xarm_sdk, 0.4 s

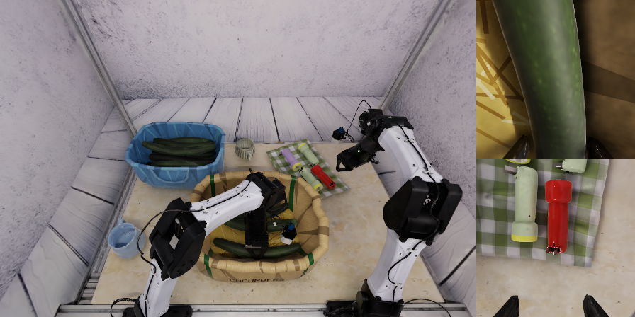R 437 -345 175, 23 11 -97, 42 -91 -1, 48. L 164 0 103, -41 -4 -91, -91 9 41, 44. Camera -70 61 803, 66 -1 -75, -3 -100 -1
right.set_servo_cartesian([437.3, -345.5, 175.1, -179.6, -14.6, 25.0])
right.set_gripper_position(464)
left.set_servo_cartesian([164.4, -0.2, 103.3, 155.9, -4.4, -93.9])
left.set_gripper_position(425)

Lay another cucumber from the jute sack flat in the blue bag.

right.set_gripper_position(462)
left.set_servo_cartesian([164.9, 3.0, 100.9, 156.2, -3.3, -94.3])
